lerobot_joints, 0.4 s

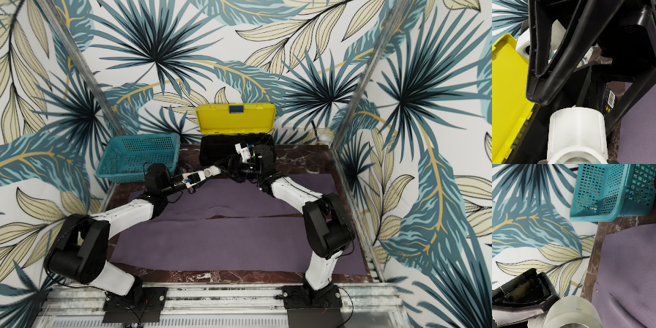R joints 25 102 69 15 -47 59, 395 18 236, 27 94 -21, 23 -27 -93, 73. L joints -17 89 45 36 42 45, 379 68 229, 50 -86 -11, -71 -33 -63, 34. Camera -120 -61 891, 63 -2 -77, -1 -100 1
{"right_j1.pos": 25.1, "right_j2.pos": 102.0, "right_j3.pos": 69.0, "right_j4.pos": 15.3, "right_j5.pos": -46.9, "right_j6.pos": 58.9, "right_grip.pos": 79, "left_j1.pos": -17.0, "left_j2.pos": 89.2, "left_j3.pos": 45.2, "left_j4.pos": 36.2, "left_j5.pos": 42.5, "left_j6.pos": 45.0, "left_grip.pos": 36}

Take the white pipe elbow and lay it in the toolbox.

{"right_j1.pos": 25.8, "right_j2.pos": 102.7, "right_j3.pos": 70.1, "right_j4.pos": 15.4, "right_j5.pos": -45.1, "right_j6.pos": 59.1, "right_grip.pos": 80, "left_j1.pos": -17.1, "left_j2.pos": 88.9, "left_j3.pos": 45.4, "left_j4.pos": 36.3, "left_j5.pos": 42.5, "left_j6.pos": 45.0, "left_grip.pos": 30}
